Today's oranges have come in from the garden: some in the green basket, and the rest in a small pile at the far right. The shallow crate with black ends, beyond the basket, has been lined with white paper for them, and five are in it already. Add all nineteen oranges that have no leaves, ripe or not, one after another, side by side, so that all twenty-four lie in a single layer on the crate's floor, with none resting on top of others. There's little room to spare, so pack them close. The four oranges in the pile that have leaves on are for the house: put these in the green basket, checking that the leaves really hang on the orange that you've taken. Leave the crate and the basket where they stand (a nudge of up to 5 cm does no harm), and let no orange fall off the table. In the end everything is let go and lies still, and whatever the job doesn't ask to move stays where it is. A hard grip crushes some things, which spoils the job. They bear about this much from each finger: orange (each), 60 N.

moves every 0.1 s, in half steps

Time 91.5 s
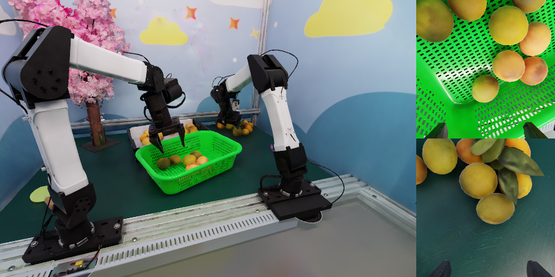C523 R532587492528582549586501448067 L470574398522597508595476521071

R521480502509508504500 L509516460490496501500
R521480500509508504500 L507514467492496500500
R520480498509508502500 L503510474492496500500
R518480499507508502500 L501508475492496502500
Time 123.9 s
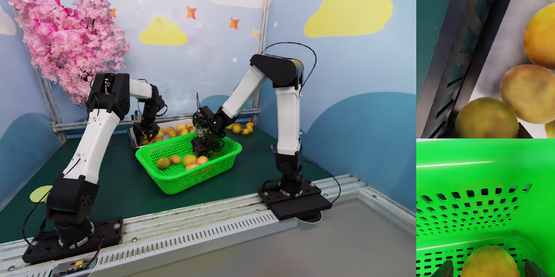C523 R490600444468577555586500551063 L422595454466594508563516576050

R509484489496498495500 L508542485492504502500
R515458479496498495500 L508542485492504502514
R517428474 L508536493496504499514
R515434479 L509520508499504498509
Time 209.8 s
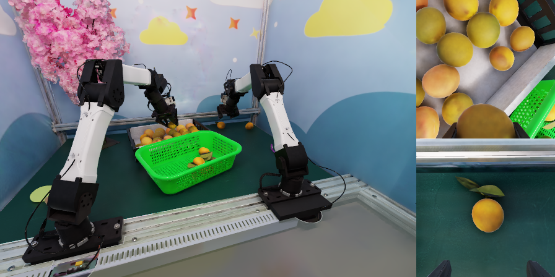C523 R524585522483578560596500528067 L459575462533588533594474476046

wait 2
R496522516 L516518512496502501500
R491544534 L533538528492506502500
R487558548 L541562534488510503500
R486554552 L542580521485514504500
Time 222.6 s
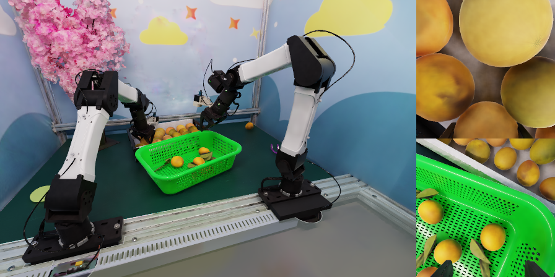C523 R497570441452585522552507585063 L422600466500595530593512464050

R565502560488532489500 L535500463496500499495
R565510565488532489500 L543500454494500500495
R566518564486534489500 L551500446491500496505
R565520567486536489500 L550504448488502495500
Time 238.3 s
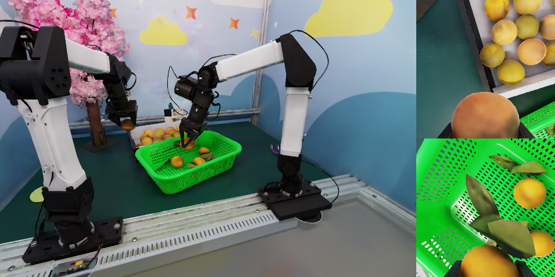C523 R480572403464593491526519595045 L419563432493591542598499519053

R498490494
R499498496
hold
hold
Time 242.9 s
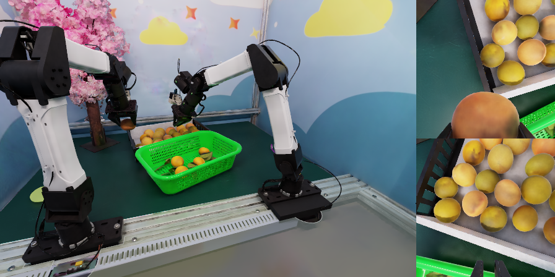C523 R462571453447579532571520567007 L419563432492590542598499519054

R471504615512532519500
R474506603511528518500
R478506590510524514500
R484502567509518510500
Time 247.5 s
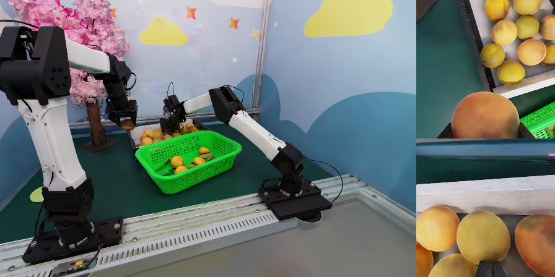C523 R436596494443565551580527554003 L419563432492590542598499519054

R470542461493500492500
R463540450491498492500
R460542441489496491500
R461546436486496489500
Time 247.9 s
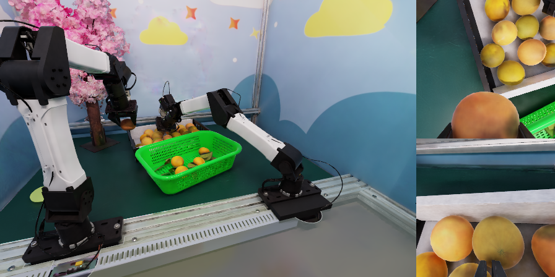C523 R431593493443562554580527553003 L419563432492590542598499519054

R462550432486496489500
R473556437486496487500
R486560446485496485500
R515570465485494485500
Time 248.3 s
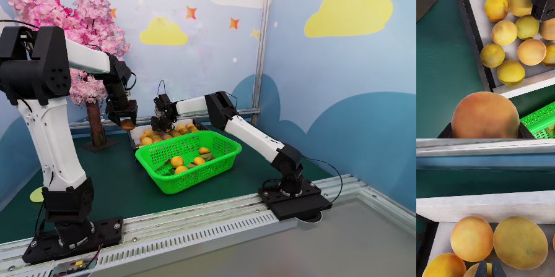C523 R427592490443561555581527553003 L419563432492590542598499519054

R537576477483494486500
R551582483483494486500
R563586486480494483500
R557586481479492479500
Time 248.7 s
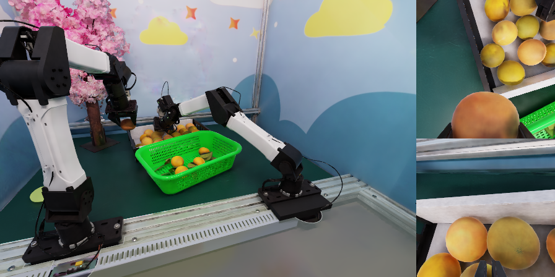C523 R430592491441558556579530553003 L419563432492590542598499519054

R549584475481492476500
R536580452480492475500
R527574428481492476500
R521566413481492476500
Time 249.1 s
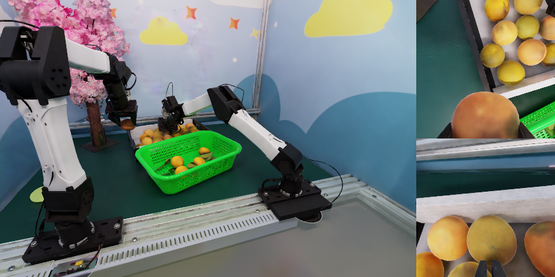C523 R434593493442559556580529552003 L419563432492590542598499519054

R517564401481492476500
R512562397481490478500
R504558386479488479500
R495554374478484481500
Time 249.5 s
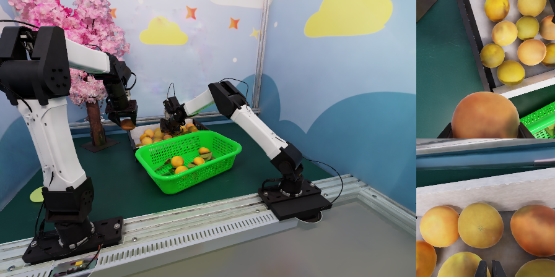C523 R439594490447559560584526548003 L419563432492590542598499519054

R484550365477482484500
R477550371477478486500
R470550375475476486500
R470556411474474489500
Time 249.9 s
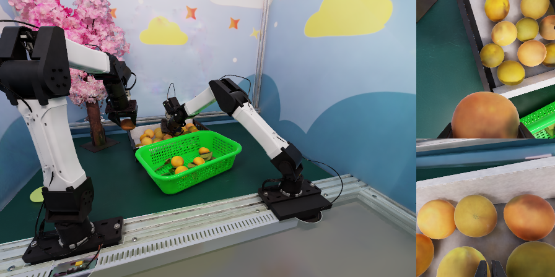C523 R441594488450560563586524545003 L419563432492590542598499519054

R473562441474472489500
R471560442474472489500
R475568464474472491500
R489574482476476488500
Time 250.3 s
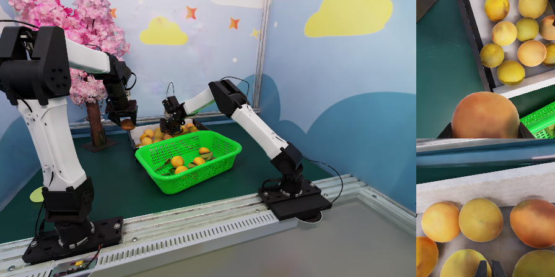C523 R439593490447561559584526548003 L419563432492590542598499519054

R493574481478478488500
R503576474479482485500
R515570452480486483500
R524566439482490482500
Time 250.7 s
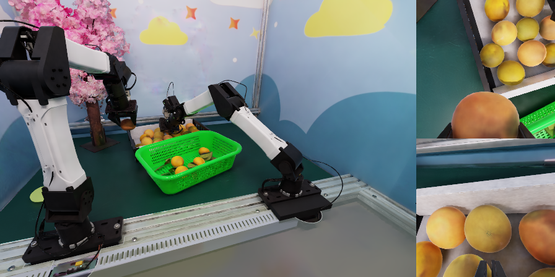C523 R437594491443560556581528552003 L419563432492590542598499519054

R532562430482490482500
R538558422482492480500
R535556419479490479500
R529550413480488481500
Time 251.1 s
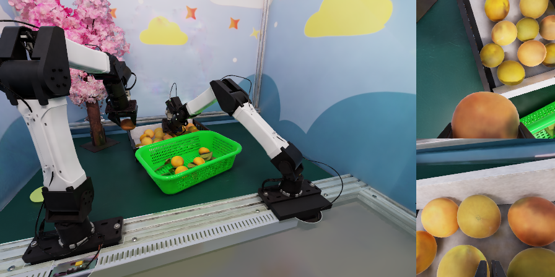C523 R441594489444560557582527551003 L419563432492590542598499519054

R517548416480488483500
R513550421480488483500
R509538431481488485500
R513524436482488487500
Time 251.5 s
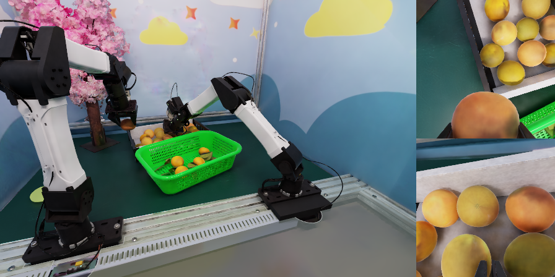C523 R443594486445561557582527551003 L419563432492590542598499519054

R526496432482488487500
R538466429483488486500
R531464441486490489500
R519470459492492494500
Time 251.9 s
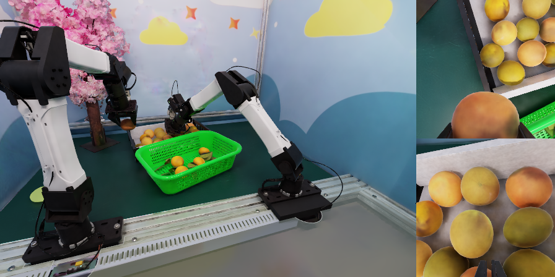C523 R447591480446567552582526551003 L419563432492590542598499519054

R509482472495494497500
R509498472494494495500
R507500475494494495500
R506496477496494495500
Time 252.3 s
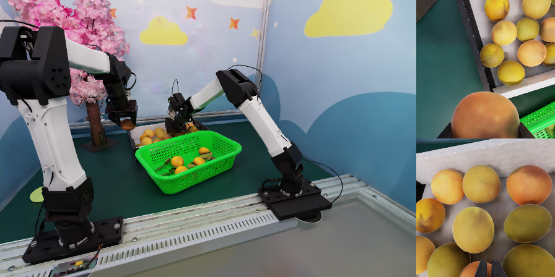C523 R448592479447568550582526551003 L419563432492590542598499519054

R503490480497496497500
R500486485
R498486492
R499494498
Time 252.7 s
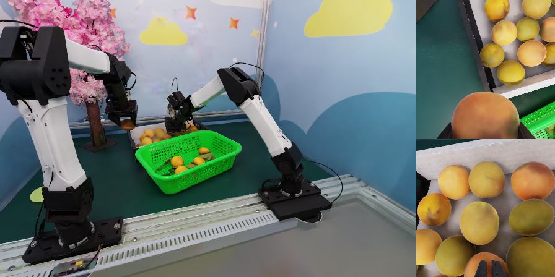C523 R448589476446569549581526553003 L419563432492590542598499519054

R501504502
R502508501
R501506502
R501504502
R501504502
R501504502
R501504502
R501504502
R501504502
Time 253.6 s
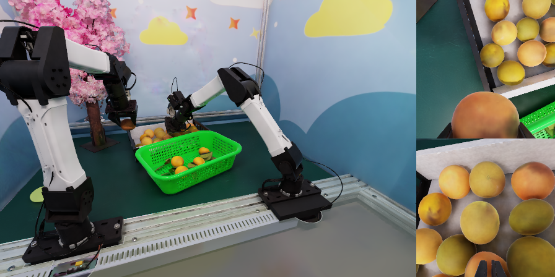C523 R448589476446569549581526553003 L419563432492590542598499519054

R522486496499500498540 L495502524498514509500
R541466490497502497540 L489502549497528518500
R565454485496504493540 L485504563497538524500
R576436488496504495533 L484506559496544528500
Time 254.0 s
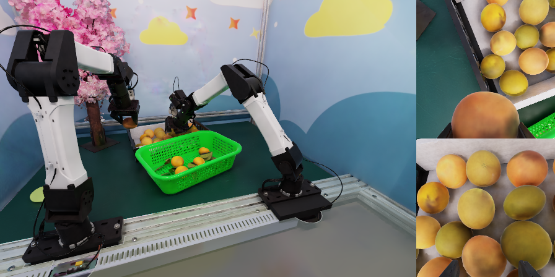C523 R453587473448572547582525552060 L418564439491590542600506508054

R586438494498506494523 L485506550494548531500
R593454496496506493507 L487504550495550533500
R593468492493506490500 L486504546494550531500
R590476488492506488500 L487508541494548531500
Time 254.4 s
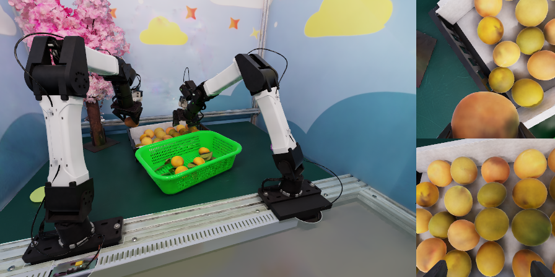C523 R466579473453574548584523548074 L416566448488590542597520485054

R592476488492506488500 L486508539494546529500
R592474488492504488500 L488508539494544529500
R593474490492506488500 L488508539493542527500
R593474490492506486500 L489508534493540527500
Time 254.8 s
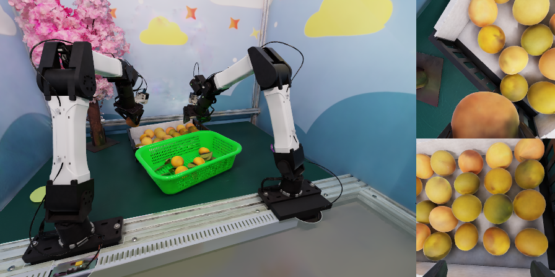C523 R480574472459578547587519544074 L415567454485589542588531465054

R594478485490506486500 L489510532493538525500
R596480485489506484500 L490510530492536523500
R597482484489506484500 L490510530494534523500
R597482482489506484500 L491510528493532521500
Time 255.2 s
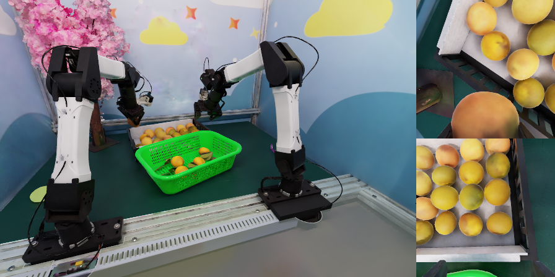C523 R494570471466581547590515540074 L413569459483589543577539450054

R596484480489504484500 L493510525493530519500
R596486480489504484500 L491510528493528519500
R596486480489504484500 L491510526492526517500
R596488478489504484500 L492512521492524517500
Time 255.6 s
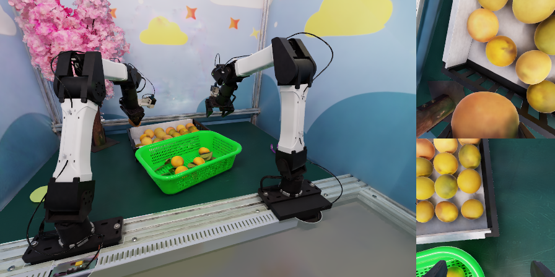C523 R509566470473585545593510536074 L412570464481588544566544439054

R596490478490504486500 L492514517492522515500
R595492477490504486500 L494514514491522513500
R595494477490504486500 L494512516493520510500
R593496477490504486500 L494512514493518510500
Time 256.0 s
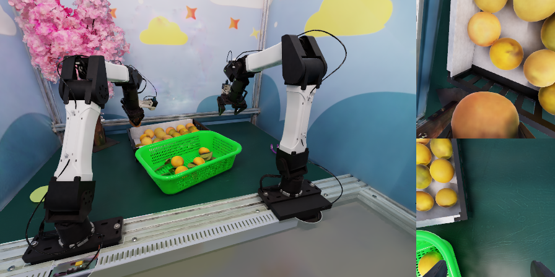C523 R524563469480587544595506531074 L411572468480587544557547433054

R589498478490502488500 L495512512492514509500
R579502479491502490500 L496512507493512506500
R565504479491500492500 L497512505493508506500
R550506479492498494500 L498510501495506504500
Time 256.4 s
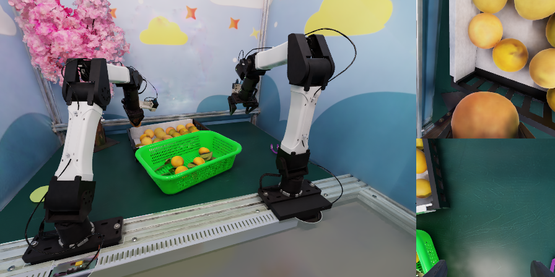C523 R536562468486589543596502528074 L411573470479587544552548429054

R541508482493498496500 L498508501495506504500
R535508484493498498500 L500508500494504502500
R529506485 L500508500496504501500
R523506487 L499508498
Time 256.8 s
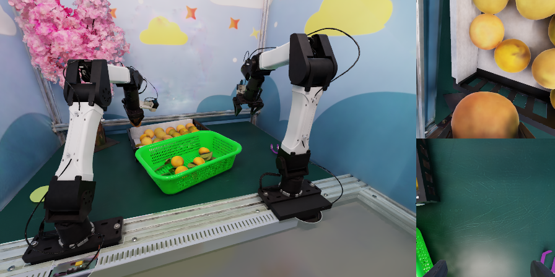C523 R541563467487590541596501528074 L411573471479587544550549428054

R519504488496498499500 L499510496
R518504489 L499510498
R519504488 L499510498
R519504488496500499500 L499510498496502501500
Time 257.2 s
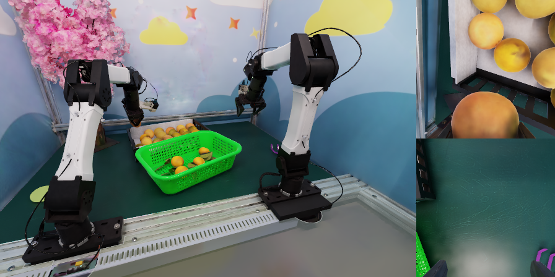C523 R544563467488591541596500529074 L411573471479587544549548428054

R515504487 L501508498
R507502490 L502502499
R505502490
R504502491
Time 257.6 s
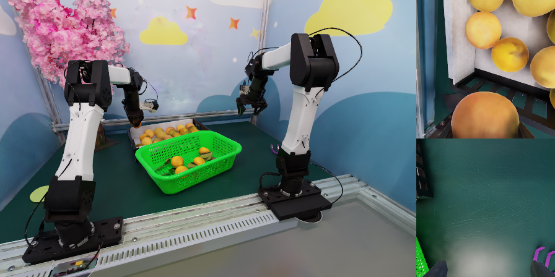C523 R545563466488591540596500529074 L411574470479588543549547427054

R504502491
R504502491
R504502493
R503502495
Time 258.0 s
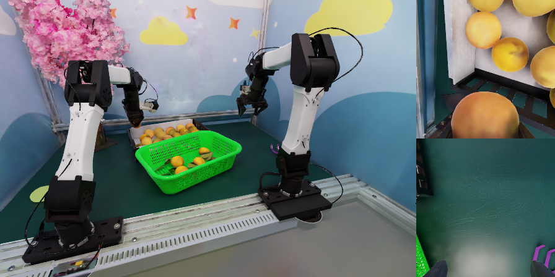C523 R545563465488591540596500528074 L411574470479588543549548427054

hold
hold
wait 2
L490522515
L480544533501498502500
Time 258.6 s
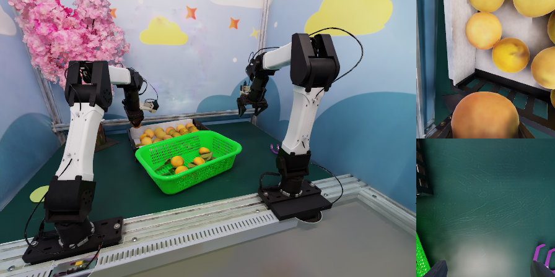C523 R545563465488591539596501529074 L410575471479588543549547427054

L475558545501496504500
L470560546502494506500
L475538536506496505500
L482514530507498504500
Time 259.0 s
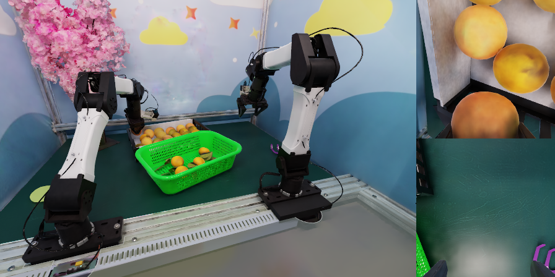C523 R545563465488591539596501529074 L407586476477589539549546426054

L484514532509498502500
L482526539509498502500
L482538532506498500500
L485540521
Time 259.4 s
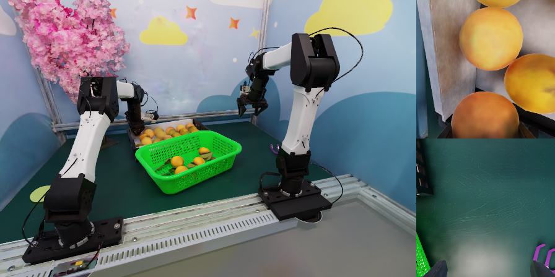C523 R545563465488591539596501529074 L405591480476588541549548427054

L491524513
L498514509
L513510509
L525510507
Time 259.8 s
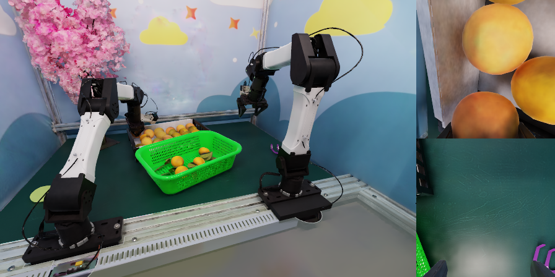C523 R545563465488591539596501529074 L405592481475587542549549428054

L536508502
L544504500
L537502500
L535502500
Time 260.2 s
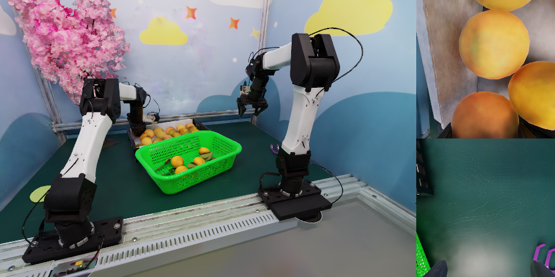C523 R545563465488591539596501529074 L406592482472586542549551429054

L535504500500502494500
L524506497496500495500
L517508493494500495500
L510512493493498496500
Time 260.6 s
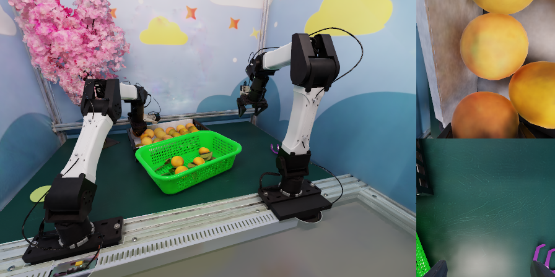C523 R545563465488591539596501529074 L407591482472586542549550429054

L508514491494498495500
L504516491494498495500
L499518488494498495500
L494520487494498495500
L492522486
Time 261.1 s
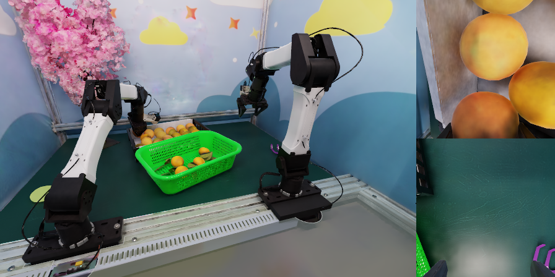C523 R545563465488591539596501529074 L407591482472587541549550428054

L494522485
L496520487
L502516487
L505512490
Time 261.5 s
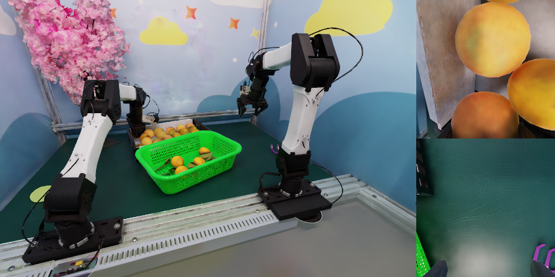C523 R545563465488591539596501529074 L405593481472587540550549428054

L505510490
L505510490
L505510490
L505506490
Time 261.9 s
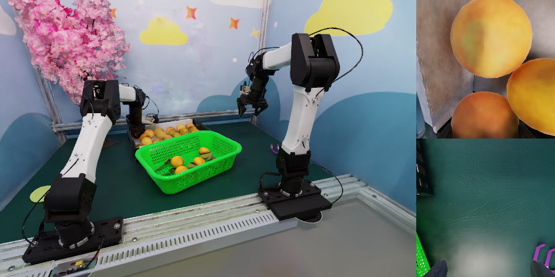C523 R545563465488591539596501529074 L404594481472587540550549428054

L506500492
L508498493
L508496493
L508498493
L507496494
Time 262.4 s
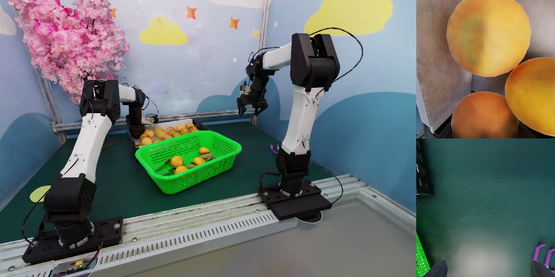C523 R545563465488591539596501529074 L404594480472588539550548428054

L507496496
L507498496
L506498498
L506498500
